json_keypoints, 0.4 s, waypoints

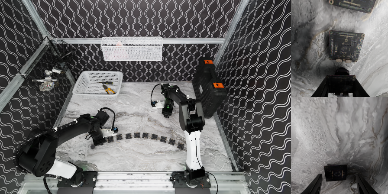R 418 -212 25, 0 -1 -100, 97 -26 0, 56. L 205 216 34, 0 3 -100, -91 -41 -1, 37. Camera -125 -62 879, 63 0 -78, 0 -100 0
{"right": {"points": [418.1, -211.2, 144.6, 381.0, -202.3, 24.6, 454.8, -222.1, 24.6]}, "left": {"points": [204.5, 212.2, 153.5, 178.7, 204.1, 33.2, 230.7, 227.3, 33.9]}}

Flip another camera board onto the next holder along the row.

{"right": {"points": [410.6, -213.3, 132.6, 372.8, -204.3, 12.7, 447.0, -224.2, 12.4]}, "left": {"points": [203.2, 212.3, 145.5, 179.0, 205.3, 25.4, 226.4, 226.1, 25.7]}}
